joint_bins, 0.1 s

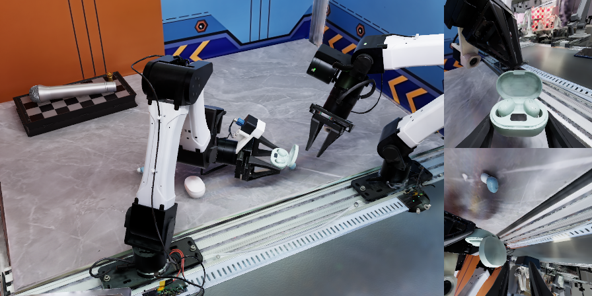R joints 41 54 38 -58 -32 99, 75 -119 112, -17 56 -81, -82 -53 -20, 23. L joints -44 118 37 53 80 34, 123 -46 66, -58 -81 -8, -81 58 -11, 58. Camera -623 446 790, 71 -34 -61, -42 -91 0

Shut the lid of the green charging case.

128 128 128 128 128 128 65 128 128 128 128 128 128 129
